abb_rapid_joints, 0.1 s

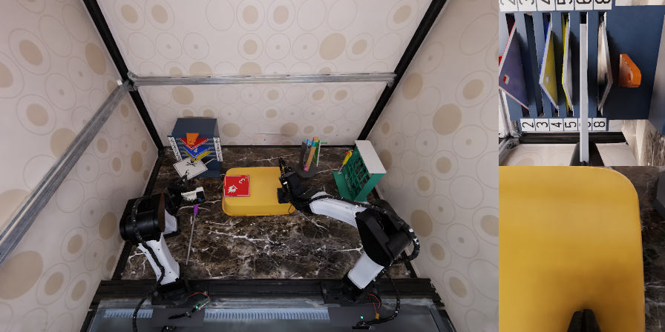R joints 34 98 57 -10 18 21, 384 -105 84, 67 9 -74, 12 -99 -2, 0. L joints 15 109 26 84 24 90, 427 344 131, 98 -17 0, 0 1 -100, 5. Camera -123 54 879, 64 0 -77, -1 -100 -1
T_ROB_R: MoveAbsJ [34.4,97.7,57.3,-9.8,17.6,21.1], vmax, fine, tool0;
T_ROB_R: g_MoveTo 0.0;
T_ROB_L: MoveAbsJ [14.6,109.2,26.1,84.0,24.4,90.2], vmax, fine, tool0;
T_ROB_L: g_MoveTo 4.9;

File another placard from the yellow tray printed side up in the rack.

T_ROB_R: MoveAbsJ [34.3,97.8,56.6,-10.9,17.1,21.2], vmax, fine, tool0;
T_ROB_L: MoveAbsJ [9.8,110.8,28.9,82.2,15.1,90.0], vmax, fine, tool0;
T_ROB_L: g_MoveTo 0.0;
